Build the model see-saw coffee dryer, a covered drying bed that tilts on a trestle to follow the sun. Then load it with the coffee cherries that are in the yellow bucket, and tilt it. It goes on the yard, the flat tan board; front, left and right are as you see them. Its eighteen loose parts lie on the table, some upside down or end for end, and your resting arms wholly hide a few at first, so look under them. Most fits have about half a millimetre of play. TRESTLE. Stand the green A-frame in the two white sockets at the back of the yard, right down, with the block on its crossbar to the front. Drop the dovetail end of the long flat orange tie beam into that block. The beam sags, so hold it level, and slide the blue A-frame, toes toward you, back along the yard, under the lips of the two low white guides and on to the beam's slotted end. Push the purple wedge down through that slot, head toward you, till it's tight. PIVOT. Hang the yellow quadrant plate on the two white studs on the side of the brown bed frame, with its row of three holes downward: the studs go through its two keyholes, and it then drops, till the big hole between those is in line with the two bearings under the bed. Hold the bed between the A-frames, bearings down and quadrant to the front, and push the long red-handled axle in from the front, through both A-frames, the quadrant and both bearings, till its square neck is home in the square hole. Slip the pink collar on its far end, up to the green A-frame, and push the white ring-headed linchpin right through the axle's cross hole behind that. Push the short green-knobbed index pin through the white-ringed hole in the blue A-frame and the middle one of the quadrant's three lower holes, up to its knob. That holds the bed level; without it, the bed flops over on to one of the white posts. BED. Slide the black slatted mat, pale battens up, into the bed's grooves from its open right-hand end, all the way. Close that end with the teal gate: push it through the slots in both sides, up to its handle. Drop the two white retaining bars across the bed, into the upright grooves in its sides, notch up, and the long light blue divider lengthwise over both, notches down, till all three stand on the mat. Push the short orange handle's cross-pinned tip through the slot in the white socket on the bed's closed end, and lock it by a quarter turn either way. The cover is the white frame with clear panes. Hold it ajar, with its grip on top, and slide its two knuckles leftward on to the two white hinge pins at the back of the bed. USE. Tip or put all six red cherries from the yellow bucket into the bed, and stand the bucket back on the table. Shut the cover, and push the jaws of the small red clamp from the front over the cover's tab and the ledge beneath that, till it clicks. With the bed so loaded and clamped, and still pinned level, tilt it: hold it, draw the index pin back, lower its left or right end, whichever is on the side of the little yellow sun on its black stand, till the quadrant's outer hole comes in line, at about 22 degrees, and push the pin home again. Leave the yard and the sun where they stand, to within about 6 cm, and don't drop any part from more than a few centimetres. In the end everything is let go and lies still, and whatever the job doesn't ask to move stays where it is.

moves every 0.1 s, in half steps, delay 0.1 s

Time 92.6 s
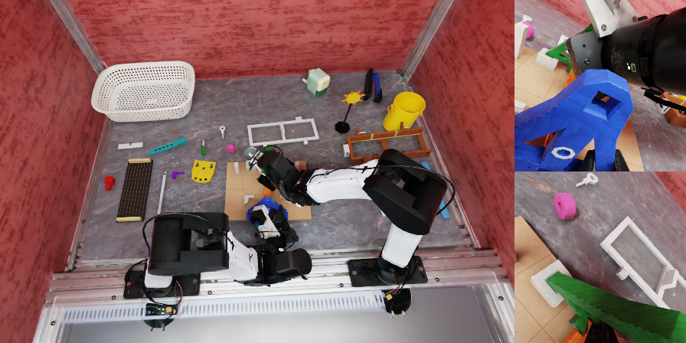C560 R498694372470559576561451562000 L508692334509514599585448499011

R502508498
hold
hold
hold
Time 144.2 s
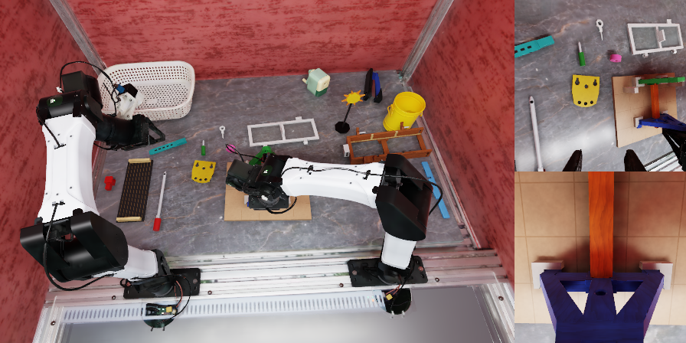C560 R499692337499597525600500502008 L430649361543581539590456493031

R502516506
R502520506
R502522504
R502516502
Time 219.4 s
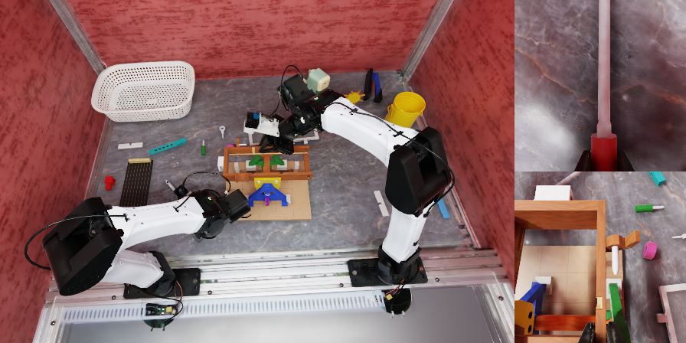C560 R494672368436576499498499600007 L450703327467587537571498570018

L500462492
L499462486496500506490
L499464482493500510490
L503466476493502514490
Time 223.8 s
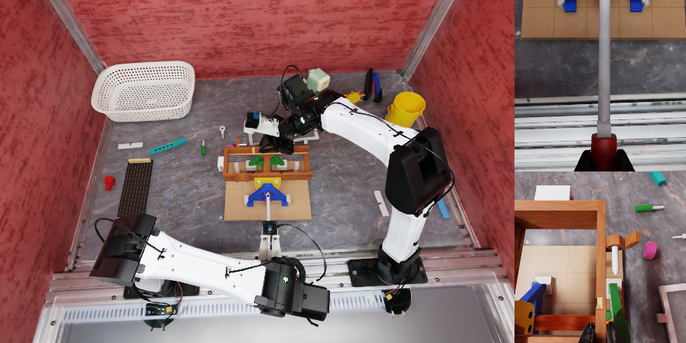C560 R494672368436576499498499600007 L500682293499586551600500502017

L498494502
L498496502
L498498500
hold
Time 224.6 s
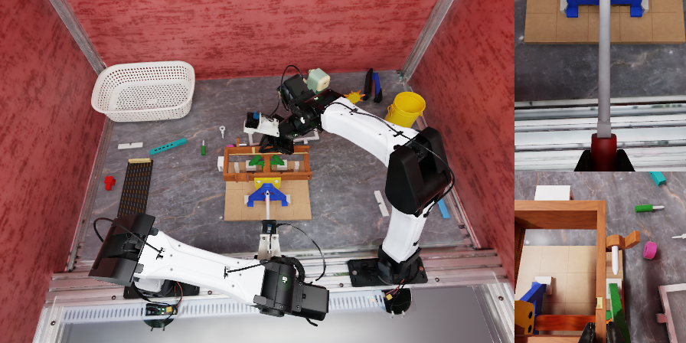C560 R494672368436576499498499600007 L499681294499585553600500501017

L502500502498500498490
L504502506496500498490
L505502510494498496490
L505504512492498496490
L506506506494500496490
L506510500494500498490
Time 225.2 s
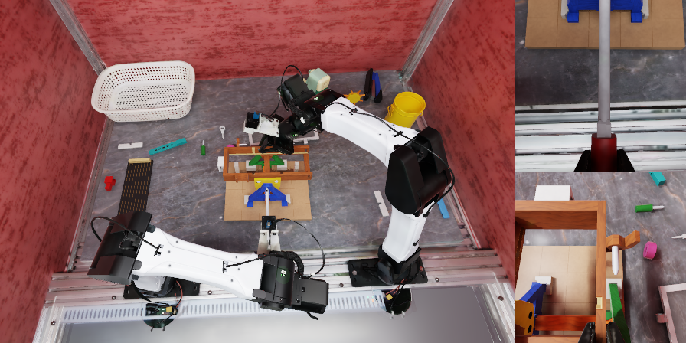C560 R494672368436576499498499600007 L499680296499585552600499502017

L504512496494500498490
L504512496
L502512496
L502512496
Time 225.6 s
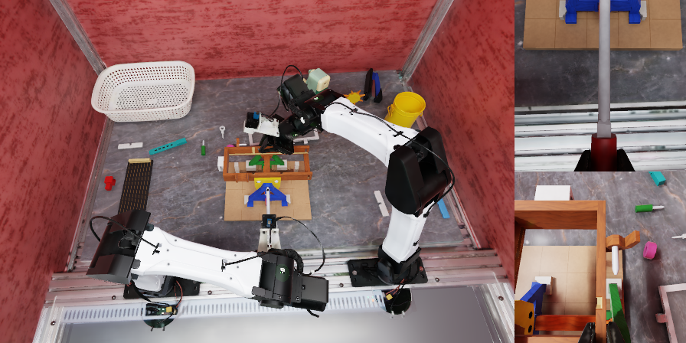C560 R494672368436576499498499600007 L500680296500585552600499502017

L500512496
L500508496
L500504496
hold
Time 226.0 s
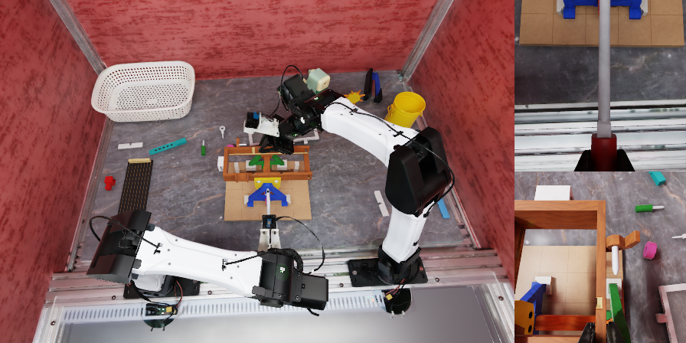C560 R494672368436576499498499600007 L500681296500586551600498502017

hold
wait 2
L498500502
L496500504502500498490
L496500504
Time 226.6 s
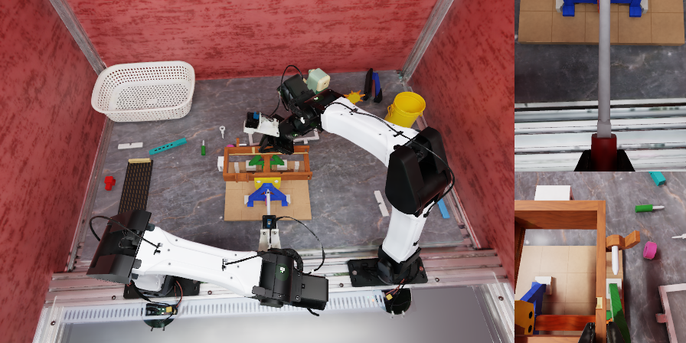C560 R494672368436576499498499600007 L500682296501587550600498502017

hold
L502498502
L504498502
hold
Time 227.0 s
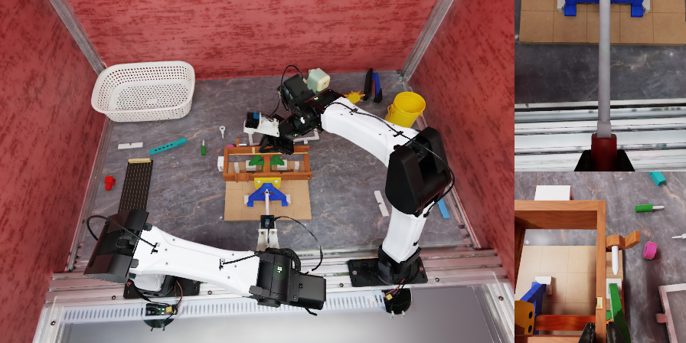C560 R494672368436576499498499600007 L499682296501587550600497502017

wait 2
L502500502508500500490
L504500500512500501490
L504500500512500503490
L502502502510500503490
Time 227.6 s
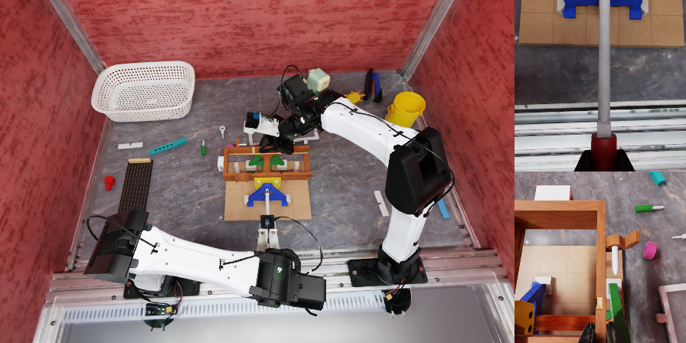C560 R494672368436576499498499600007 L500682296502586551600497502017

L502504502506500504490
L500504500504500504490
L500506500
L500504498
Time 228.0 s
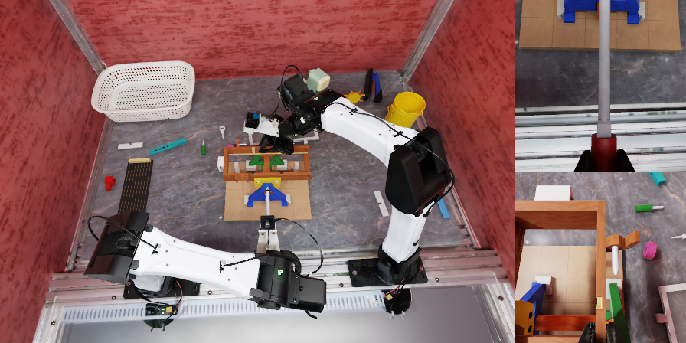C560 R494672368436576499498499600007 L500681297502585553600496502017

hold
hold
hold
hold
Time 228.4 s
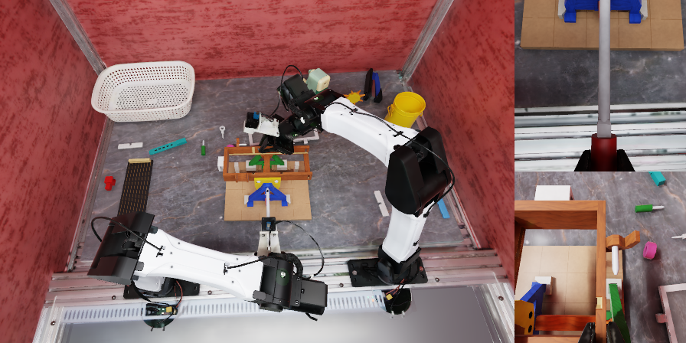C560 R494672368436576499498499600007 L500682296501584554600498502017

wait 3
L502500502
L502502504
L502502508502500500490
L501504512
L501504516
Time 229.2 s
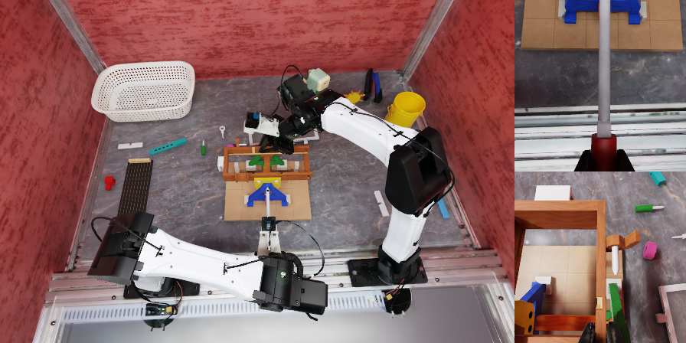C560 R494672368436576499498499600007 L500682296501584554600498502017

L501506518
L501506522
L501506524
L499504522
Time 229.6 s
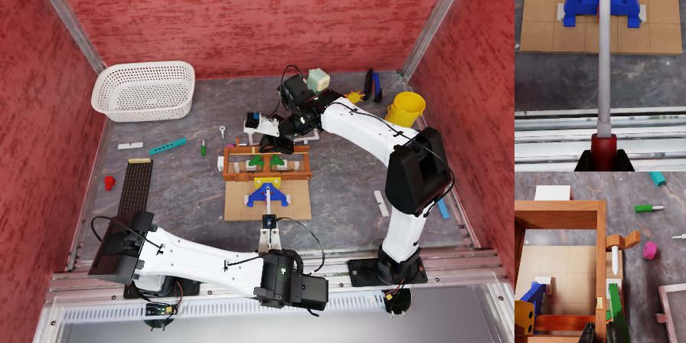C560 R494672368436576499498499600007 L500682298500584554600498502017

L499504522
L499504524
L499504524
L499502524
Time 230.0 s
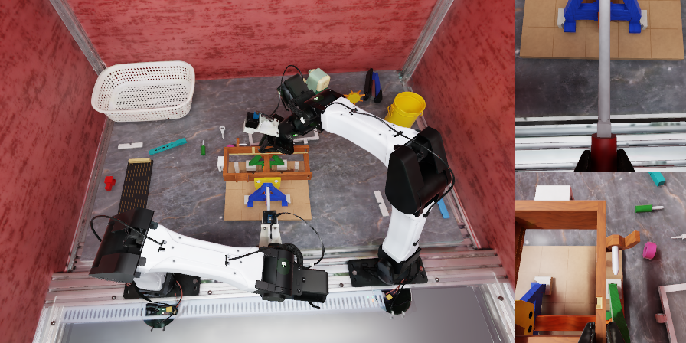C560 R494672368436576499498499600007 L500682301499584554600499503017

L499500524
L499500524
L499500520
L501498518
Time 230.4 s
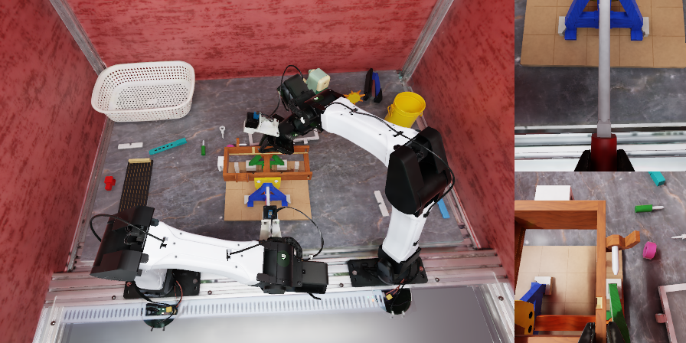C560 R494672368436576499498499600007 L500683304498583555600500503017

L501498518
L501498524500502494490
L503498522500502494490
L500500500500500500490
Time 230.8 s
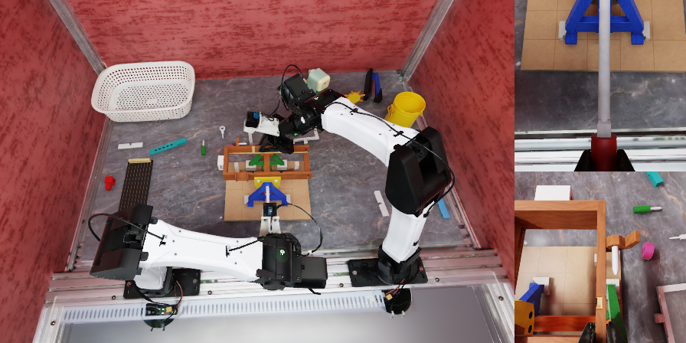C560 R494672369435576500498498600007 L500683305498583555600500503017

R500502496 L500500500
R500502496
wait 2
R500500496 L502500502500500496490
R500502496 L502502500500500494490
R500502496 L504502504500500494490
R500502496 L501502510500500494490
L503502514500500494490
L503502518500500492490
L503502524500500494490
R500500500 L500500500500500500490
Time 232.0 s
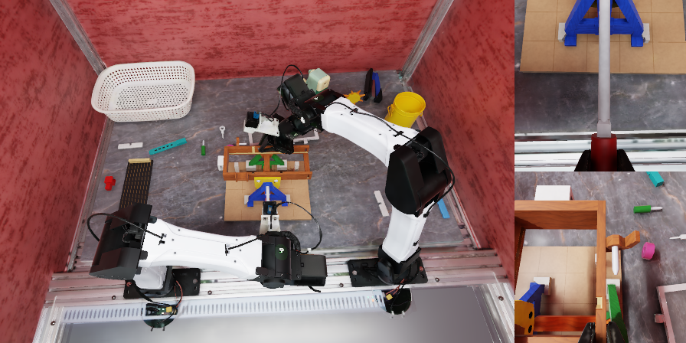C560 R494672369435576500498499600007 L500683306499583555600500503017

R500500500 L500500500
hold
hold
hold
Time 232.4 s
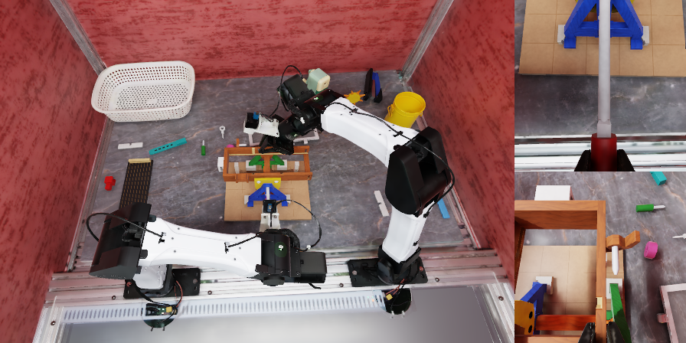C560 R494672368436577499498500600007 L500683307499583555600500503017

R502498504 L500502504502500498490
R504498504 L500506506504500496490
R502498504 L501506510
R502498504 L501506514
R502498504 L501504518
R502498504 L501504522
L500504526
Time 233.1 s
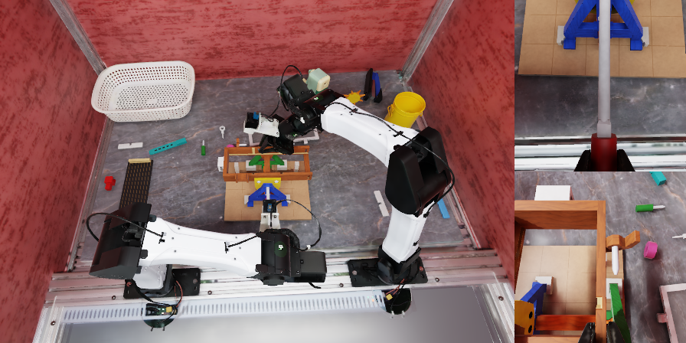C560 R494672368436577499498500600007 L500683308499583555600499503017

L500504526
L499504522
L499504522
L499504522
